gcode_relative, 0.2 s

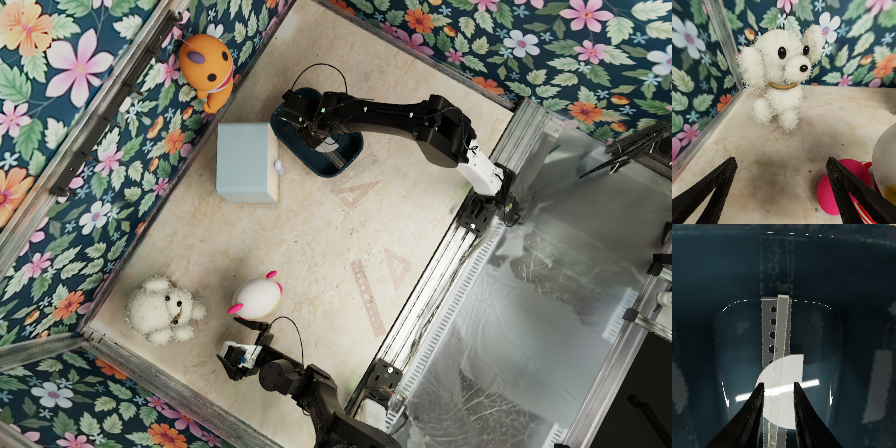R 493 -219 37, 26 -7 -96, -24 -97 1, 30. L 385 342 101, 95 13 -29, 12 -99 -3, 92. Camera 255 56 1088, 5 -9 -99, -86 -51 0

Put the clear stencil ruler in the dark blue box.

T1 G91 G1 X-0.9 Y-0.8 Z25.2 A0.0 B0.1 C0.0 S30.0
